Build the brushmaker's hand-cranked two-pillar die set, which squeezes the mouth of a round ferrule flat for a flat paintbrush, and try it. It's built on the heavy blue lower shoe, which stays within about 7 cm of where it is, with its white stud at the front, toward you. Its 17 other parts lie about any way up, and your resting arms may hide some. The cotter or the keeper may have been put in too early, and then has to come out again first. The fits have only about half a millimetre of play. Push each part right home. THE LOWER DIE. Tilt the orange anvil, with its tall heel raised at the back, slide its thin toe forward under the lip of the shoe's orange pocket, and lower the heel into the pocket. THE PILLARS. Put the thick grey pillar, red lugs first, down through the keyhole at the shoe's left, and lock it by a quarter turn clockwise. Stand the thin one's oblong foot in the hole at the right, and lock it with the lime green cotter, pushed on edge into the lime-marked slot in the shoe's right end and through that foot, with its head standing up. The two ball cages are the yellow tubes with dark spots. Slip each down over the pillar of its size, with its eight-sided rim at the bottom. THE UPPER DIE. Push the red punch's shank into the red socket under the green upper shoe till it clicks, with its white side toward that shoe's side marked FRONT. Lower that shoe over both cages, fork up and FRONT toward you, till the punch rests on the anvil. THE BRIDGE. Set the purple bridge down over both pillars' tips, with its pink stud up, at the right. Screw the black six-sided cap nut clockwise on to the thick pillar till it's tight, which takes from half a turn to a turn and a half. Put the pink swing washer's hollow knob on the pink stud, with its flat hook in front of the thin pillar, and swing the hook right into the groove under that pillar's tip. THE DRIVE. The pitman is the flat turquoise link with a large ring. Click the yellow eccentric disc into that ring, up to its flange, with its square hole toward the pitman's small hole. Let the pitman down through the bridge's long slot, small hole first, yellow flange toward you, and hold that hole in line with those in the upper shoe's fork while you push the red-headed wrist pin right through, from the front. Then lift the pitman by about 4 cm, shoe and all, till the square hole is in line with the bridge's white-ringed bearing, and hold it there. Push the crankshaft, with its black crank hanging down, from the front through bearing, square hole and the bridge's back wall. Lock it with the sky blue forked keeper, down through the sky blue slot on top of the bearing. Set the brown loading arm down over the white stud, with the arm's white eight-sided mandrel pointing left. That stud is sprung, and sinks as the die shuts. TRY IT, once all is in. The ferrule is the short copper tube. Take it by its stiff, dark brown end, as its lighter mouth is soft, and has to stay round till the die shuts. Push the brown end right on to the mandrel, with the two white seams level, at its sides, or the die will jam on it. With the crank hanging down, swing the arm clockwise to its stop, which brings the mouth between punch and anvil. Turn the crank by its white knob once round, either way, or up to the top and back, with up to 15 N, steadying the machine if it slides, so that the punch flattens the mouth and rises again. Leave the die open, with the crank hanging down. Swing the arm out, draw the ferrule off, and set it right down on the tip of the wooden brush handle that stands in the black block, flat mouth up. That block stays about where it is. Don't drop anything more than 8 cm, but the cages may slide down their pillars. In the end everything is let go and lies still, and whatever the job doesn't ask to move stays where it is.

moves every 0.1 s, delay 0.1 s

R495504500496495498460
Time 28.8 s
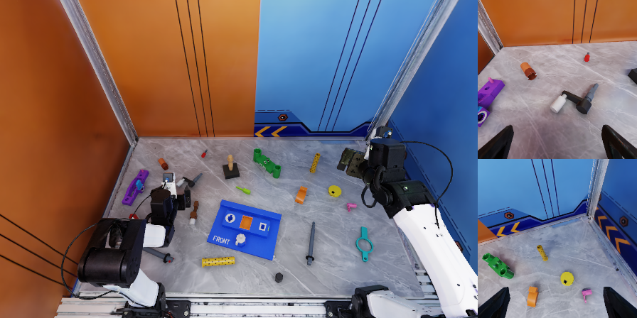C549 R591643373519549585596510473091 L437697383492536593600507506091

R490509500493490496460
R482515500488483493469
R477517501485478491490
R472520502482471489494
R468524502479466488500
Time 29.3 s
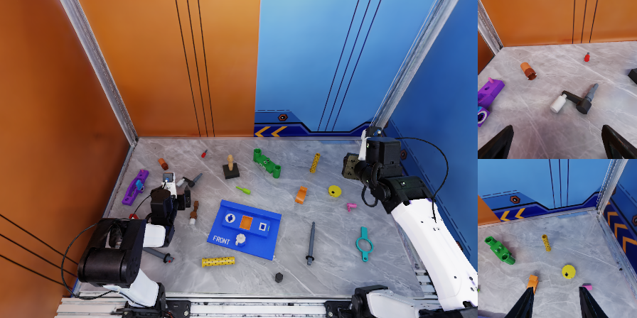C549 R587647374509558581599503486043 L437697383492536593600507506091

R467530502477461486500
R467534502476459486500
R470539504477457486500
R472542505478456486500
R476547507479456487500
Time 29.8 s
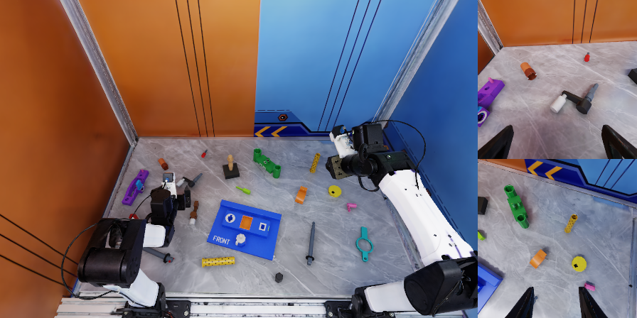C549 R576657378490576564596490526042 L437697383492536593600507506091

R479550508480456488500
R485553510481459489500
R489554510482461491500
R493551508484466493500
R495548505486470495500
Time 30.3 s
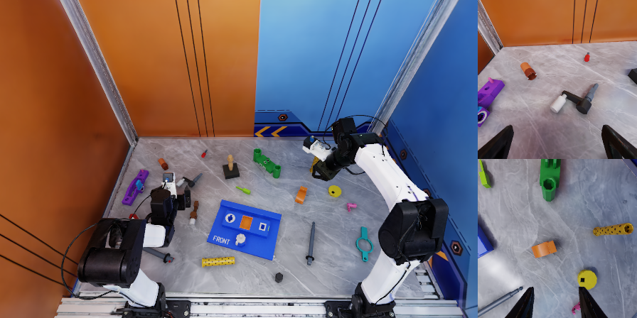C549 R569679386479592532567490573042 L437697383492536593600507506091

R497540501488476497500
R498534500490480498500
R499526498491486499500
R499521497492490500500
R499514494493494501500
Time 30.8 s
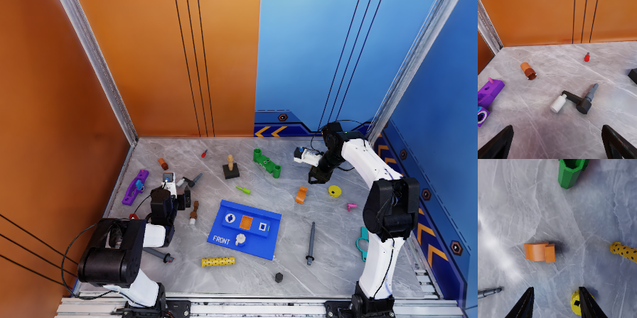C549 R569693391478596518548495587042 L437697383492536593600507506091

R499508492494496501500
R498504491495497502500
R498504492495498502500
R498504492495498502500
R498503492495498502500
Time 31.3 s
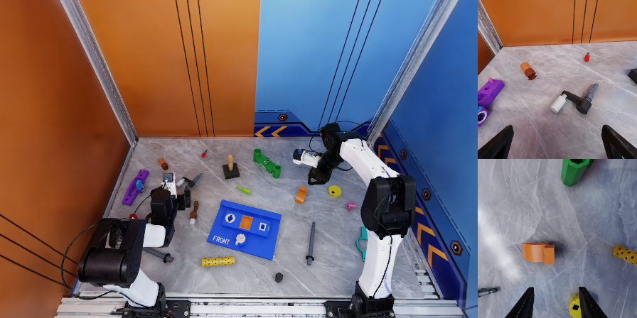C549 R569696391478596515545496589042 L437697383492536593600507506091

R499503493495498501500
R499503494496499501500
R499503496
R500501497
hold
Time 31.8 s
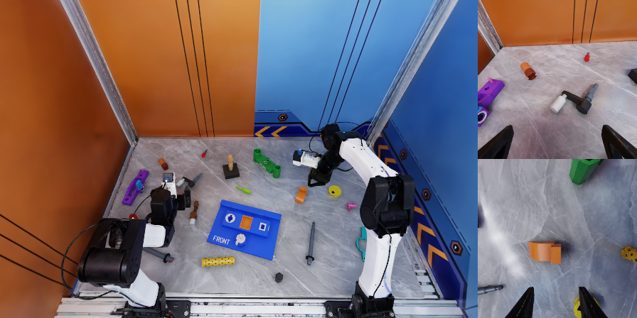C549 R569696389477597511543500590042 L437697383492536593600507506091

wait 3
R499507503501500500500
R498512507502500500500
R496524508
R493533508
R492535506500501501500
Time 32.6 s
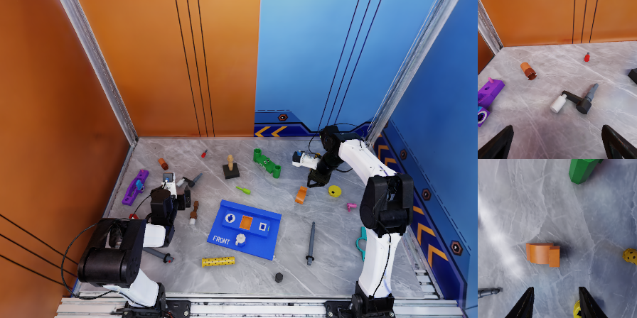C549 R569700390476597511543500590042 L437697383492536593600507506091

R492532506
R491524506
R490520505502501500500
R490517504501500500500
R490517501
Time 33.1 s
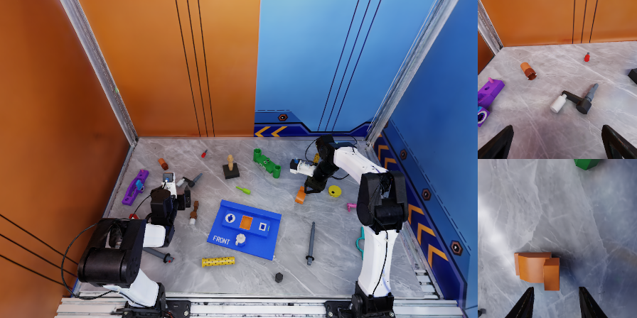C549 R568710390476597510544502590042 L437697383492536593600507506091

R493513499
R494509499
R495504501
R495504501
R495504500
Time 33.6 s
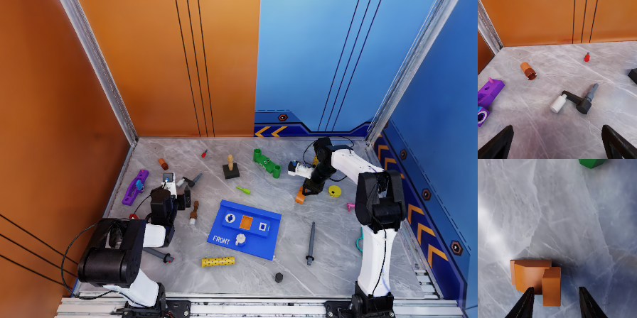C549 R567714391476597510543501590042 L437697383492536593600507506091

R495504499
R495504499
R498503499
hold
hold
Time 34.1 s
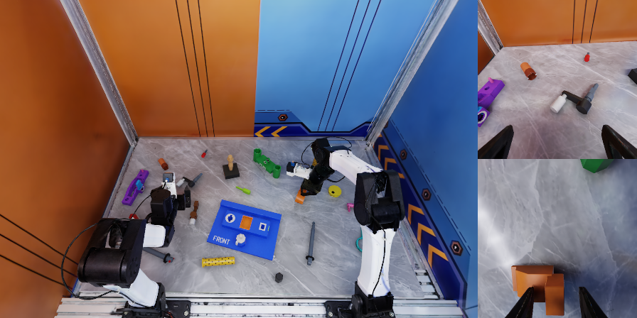C549 R565715391476597510543501590042 L437697383492536593600507506091

hold
hold
R501499500499500500460
R501499500499500500460
R501500500500500499480
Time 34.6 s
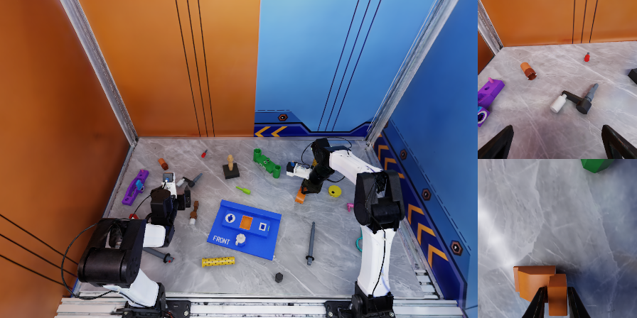C549 R565715391476596510543502590021 L437697383492536593600507506091

R501500500499500499486
R501500500499500499486
R501500500499500499486
hold
hold
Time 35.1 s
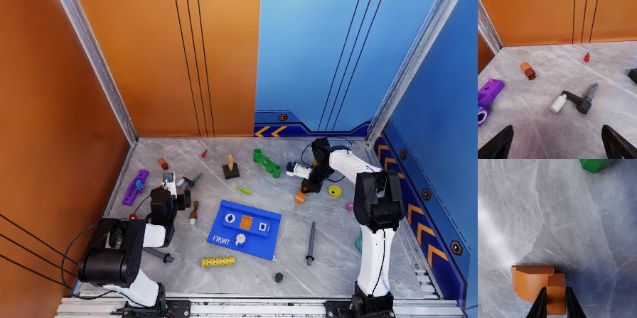C549 R565714391476597509544502590016 L437697383492536593600507506091

hold
hold
R502494496499500499490
R502488493497501499490
R501477494
